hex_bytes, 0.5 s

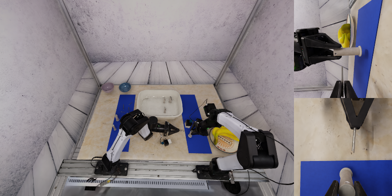R 275 780 368, -50 87 2, 7 1 100, 19. L 178 793 387, 99 3 -13, -4 100 -1, 3. Camera 862, -3 76 65, 100 4 0

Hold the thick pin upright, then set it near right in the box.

7A08058A0800800800E7C80F8148BA800800800FFF
